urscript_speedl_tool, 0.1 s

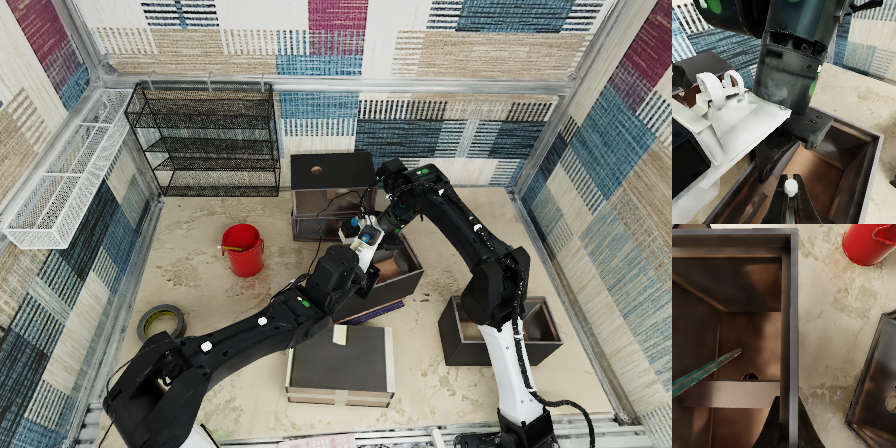R 86 735 532, -53 84 -13, -37 -9 93, 9. L 92 670 471, 52 35 78, 81 9 -58, 4. Camera 888, 2 77 64, 100 -3 0

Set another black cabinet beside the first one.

speedl(in_tool([0.011, 0.008, -0.031, 0.00, 0.00, 0.00]), a=5) # right
rq_move(255) # right
speedl(in_tool([0.000, 0.000, 0.000, 0.02, 0.01, -0.02]), a=5) # left
rq_move(255) # left
